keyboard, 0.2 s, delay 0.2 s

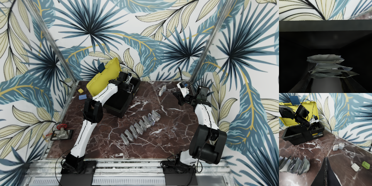R 240 659 520, -62 38 68, 74 0 67, 0. L -90 812 713, 27 77 58, 91 0 -42, 57. Camera 894, 0 78 62, 100 0 0

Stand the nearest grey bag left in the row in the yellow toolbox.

L> x16
